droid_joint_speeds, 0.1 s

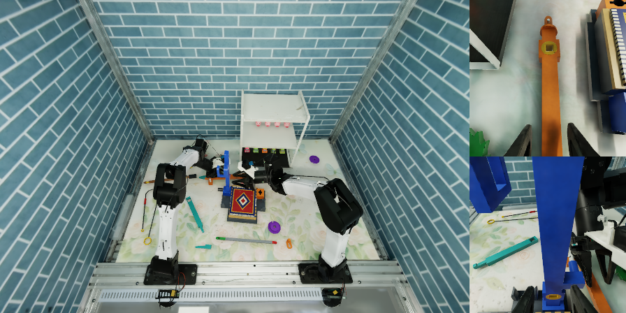R joints 30 109 63 21 -52 -21, 352 49 151, 9 96 -26, 100 -10 0, 37. L joints -9 134 104 -49 46 76, 455 108 46, 1 -73 -68, -100 -1 0, 37. Camera -122 58 892, 63 -1 -78, -1 -100 0

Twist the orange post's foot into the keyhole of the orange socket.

[0.00, 0.00, 0.00, 0.00, 0.00, 0.00, 0.60, -0.08, 0.06, -0.04, 0.17, -0.01, -0.10, 0.60]
